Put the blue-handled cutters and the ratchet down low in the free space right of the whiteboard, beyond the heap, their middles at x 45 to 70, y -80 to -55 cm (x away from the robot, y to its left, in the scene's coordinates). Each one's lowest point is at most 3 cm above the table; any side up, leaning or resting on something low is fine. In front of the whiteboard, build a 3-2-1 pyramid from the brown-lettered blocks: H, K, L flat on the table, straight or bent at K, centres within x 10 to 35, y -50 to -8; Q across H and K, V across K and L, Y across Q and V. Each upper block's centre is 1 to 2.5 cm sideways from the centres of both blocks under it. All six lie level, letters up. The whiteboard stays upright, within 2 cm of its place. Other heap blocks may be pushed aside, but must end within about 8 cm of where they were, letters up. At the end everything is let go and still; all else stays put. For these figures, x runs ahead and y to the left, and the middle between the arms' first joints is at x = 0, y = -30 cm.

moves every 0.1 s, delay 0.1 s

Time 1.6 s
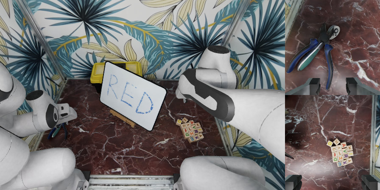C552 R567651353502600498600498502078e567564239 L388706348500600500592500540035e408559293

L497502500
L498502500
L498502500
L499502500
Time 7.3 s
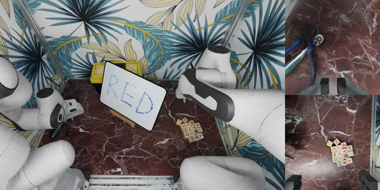C552 R567651353502600498600498502078e567564239 L395707356498600507589499545013e406561299

L463537485500501498518
L473529489499501498506
L489517497499501499506
L499507502
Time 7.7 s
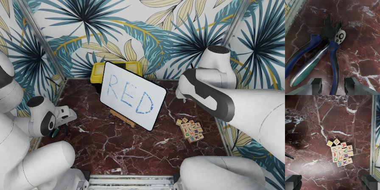C552 R567651353502600498600498502078e567564239 L384715350499600507589498545030e398565307

L502511504
L502519504
L501531504
L500540504
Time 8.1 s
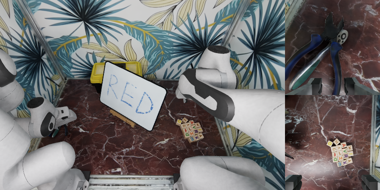C552 R567651353502600498600498502078e567564239 L384717351499600508589497545030e397567310

L501531502
L504520500
L503510501
L502504502
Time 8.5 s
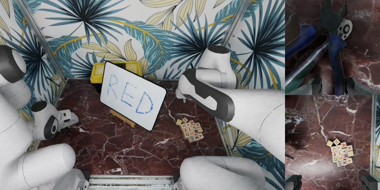C552 R567651353502600498600498502078e567564239 L385724350500600507590497544030e395573319

L501502503
L501502502
L501502502
L501502502
L501502502
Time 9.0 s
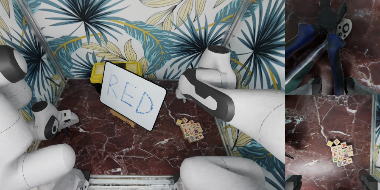C552 R567651353502600498600498502078e567564239 L385724350499600507590497544030e395573320

L501502501
L500502501
L500502500
L499502500
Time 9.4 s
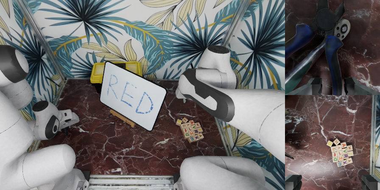C552 R567651353502600498600498502078e567564239 L385724351499600507590498544030e396573320

hold
hold
hold
hold
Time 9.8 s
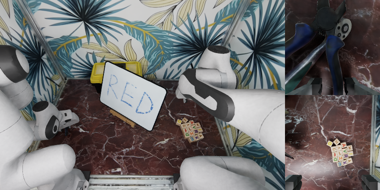C552 R567651353502600498600498502078e567564239 L385725351499600507590498544030e396573321

hold
L500499500500500500470
L500499500500500500470
L500499500500500500483
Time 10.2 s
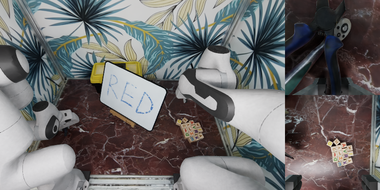C552 R567651353502600498600498502078e567564239 L385725351499600507590498544014e396574321

L500500500500500499489
L501499500500500499489
L501498499500500499489
L497484496
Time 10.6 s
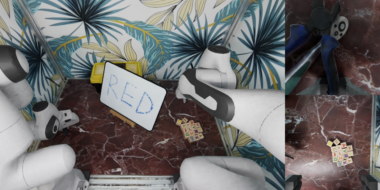C552 R567651353502600498600498502078e567564239 L385725351499600507590497544012e395573320

L493471492
L500451491
L505446494
L507447494e534461427
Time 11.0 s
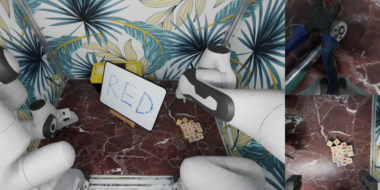C552 R567651353502600498600498502078e567564239 L385720352502600508589494545012e394570314

L504454487498502504490e551467441
L513460486493497507490e571473452
L525464488488492510490e583478458
L544475493484488512490
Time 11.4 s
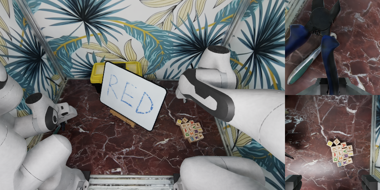C552 R567651353502600498600498502078e567564239 L388709353502600507588495547012e401562300

L555486495482484515490
L567492483485484514490
L576494474488486511490
L581495467492489508490
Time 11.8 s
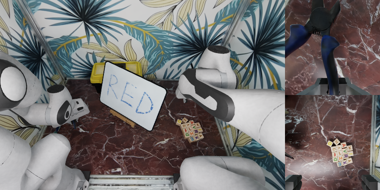C552 R567651353502600498600498502078e567564239 L408705352495600493582508556012e417559294

L581494463495492508490
L579496462498494507490
L579499464499494507490
L579503465500499504490
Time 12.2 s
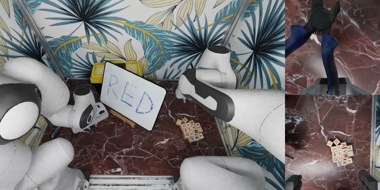C552 R567651353502600498600498502078e567564239 L436705343493599488579513560012e429559287

L579507465501504502490
L580508461503516497490
L582509457506526493490
L564513464506529491490
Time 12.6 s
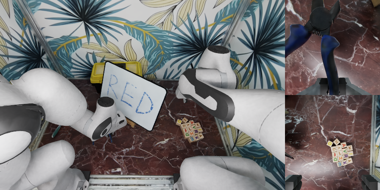C552 R567651353502600498600498502078e567564239 L462707332491599493585511551012e433560285

L548518472505529490490e479515574
L537528478503522492490e492524584
L531539480501517494490e508532588
L523549483499511497490e521539586
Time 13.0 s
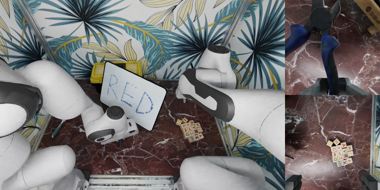C552 R567651353502600498600498502078e567564239 L476708327498600501595502531012e429561297

L515556487499507499490e532545582
L506548488498504501490e531538562
L500537489498501502490e526528541
L499523494
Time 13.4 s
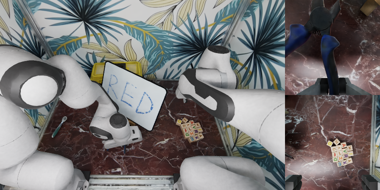C552 R567651353502600498600498502078e567564239 L480717322501600500597499523012e432568313

L501510499
L501502503
L501499504
L500499503
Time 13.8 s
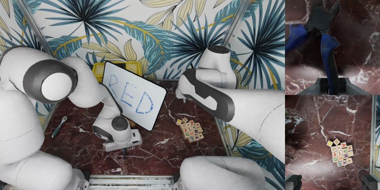C552 R567651353502600498600498502078e567564239 L480722321500600498597501523012e436572318

L500499502
hold
hold
hold
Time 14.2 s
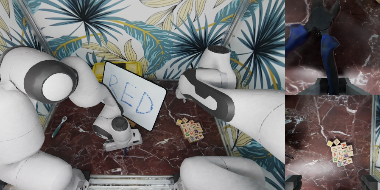C552 R567651353502600498600498502078e567564239 L480722321500600499597500524012e436572318

hold
hold
L499502500
L500506500
L500506500500500500526
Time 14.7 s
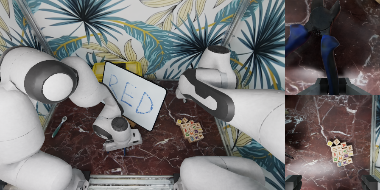C552 R567651353502600498600498502078e567564239 L480722321500600500597500524012e436572318

L501506499500500500526
L502506499499500500524
L502506498
L501506498
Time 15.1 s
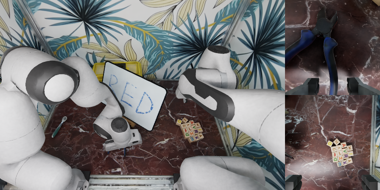C552 R567651353502600498600498502078e567564239 L480722322500600502597500524038e437572318

L501506498
L500505498
L501504498
L501503499
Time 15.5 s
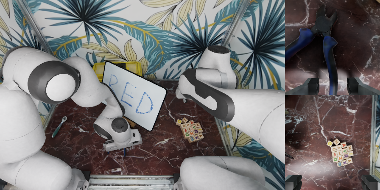C552 R567651353502600498600498502078e567564239 L480723321500600501597500524038e437573319

hold
hold
R497502501 L492485500
R494504501500499500500 L484471499
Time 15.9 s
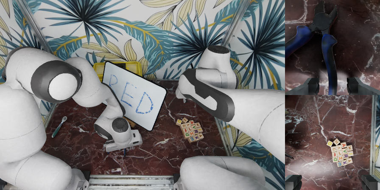C552 R567651353502600498600498502078e567564239 L480724321500600500597500524038e437573319

R470519492500496500500 L481454500
R447534482500494500500 L476441501
R426548474500492501500 L465449509504505501500e484455393
R417555469500492500500 L452462516505509503500e499464394
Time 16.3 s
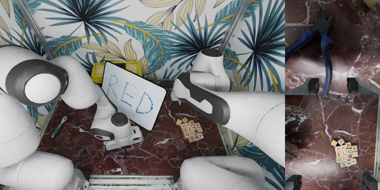C552 R559655351501600498600499507078e568564239 L482715321503600496597498526038e432568312

R416558469500492500500 L424476533505513504500e500474417
R417560471500492500500 L402487550505516504500e489482447
R417562474500492501500 L384491562505518504500e480488468
R415564475499492501500 L373494568504518503500e470492487
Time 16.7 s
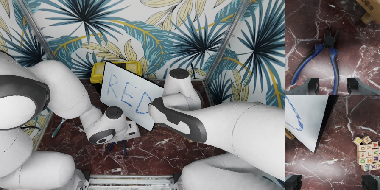C552 R534670342501600501599498517078e569562245 L474709328502600497598498519038e429562299

R413566475498493501500 L372498568503518502500e457497506
R410568474497494501500 L381501562501517502500
R407569475496493501476 L388501541500516501500e455502512
R405571476495492501476 L394501526499515501500
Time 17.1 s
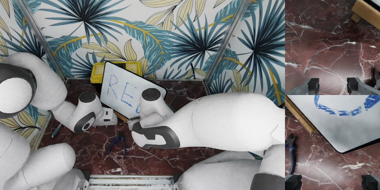C552 R510687334502600504596497526071e561559264 L440708349500600501600500504038e419561298

R411566480494492502475 L400500505498516500500
R418560484493494503500 L403499491498517501500
R440544488493497503489 L403498483498518501500
R459529491495499502500 L400497479498518501500
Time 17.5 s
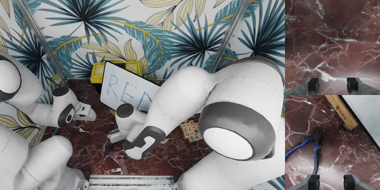C552 R486702328501600504593497536033e548562290 L410708356501600502600499490038e409561299

R479516495497500501500 L404498474498516502500
R490507498 L409500472498514502500
R497502500 L434498481497511501504
R501500499 L457497491497509500500
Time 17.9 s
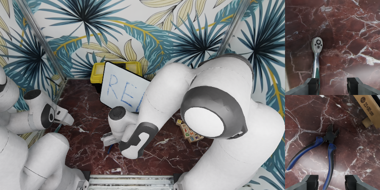C552 R479707326500600500593500537034e543566299 L378707350499600504597502476038e401561296

L481498498496507499500
L494499499496505499500
L499501496496503499500
L501501494496502499500
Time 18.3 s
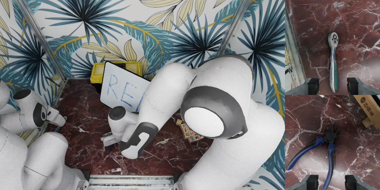C552 R479707326500600500593500537034e543566299 L373706351499600503596502472038e399561295

L502502493497502499500
L501501493497502499500
L501501494497502499500
L500500496
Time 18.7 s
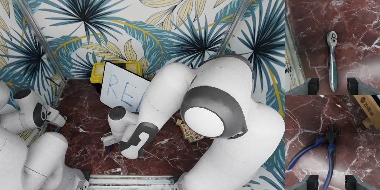C552 R479707326500600500593500537034e543566299 L373707351499600502595501470038e399561295

L499499497
L498499499
L498499499
hold
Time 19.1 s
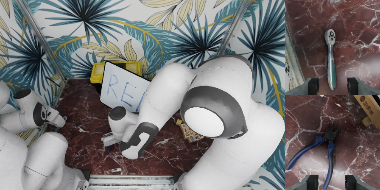C552 R480707325500600500593500537034e543566299 L373707350500600500595500469038e399561295

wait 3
L501499500e502500500
L502502502501499500500e499501503
L503505503501499499500e496503507
L505510504502498498500e493505512
